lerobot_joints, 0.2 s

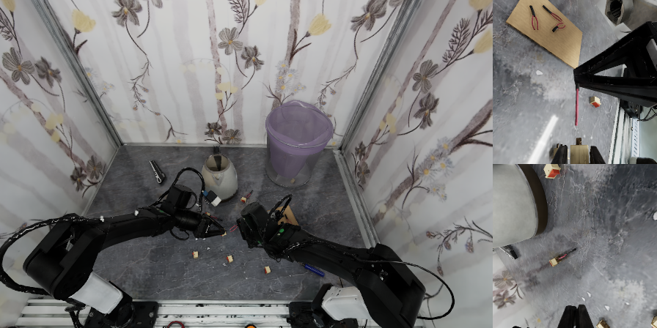R joints 47 76 39 -9 7 104, 255 -52 114, 54 43 -72, -64 -34 -69, 5. L joints -29 91 42 0 52 -9, 233 19 114, -6 -88 -48, -64 -33 69, 14. Camera -114 -52 864, 65 -2 -76, 0 -100 2
{"right_j1.pos": 47.1, "right_j2.pos": 76.3, "right_j3.pos": 39.3, "right_j4.pos": -8.9, "right_j5.pos": 6.6, "right_j6.pos": 103.8, "right_grip.pos": 5, "left_j1.pos": -28.6, "left_j2.pos": 91.1, "left_j3.pos": 42.1, "left_j4.pos": -0.5, "left_j5.pos": 52.4, "left_j6.pos": -9.2, "left_grip.pos": 15}

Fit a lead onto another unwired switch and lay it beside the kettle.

{"right_j1.pos": 47.8, "right_j2.pos": 76.4, "right_j3.pos": 39.3, "right_j4.pos": -8.7, "right_j5.pos": 6.8, "right_j6.pos": 104.0, "right_grip.pos": 0, "left_j1.pos": -28.5, "left_j2.pos": 91.0, "left_j3.pos": 42.0, "left_j4.pos": -0.4, "left_j5.pos": 52.2, "left_j6.pos": -9.3, "left_grip.pos": 0}
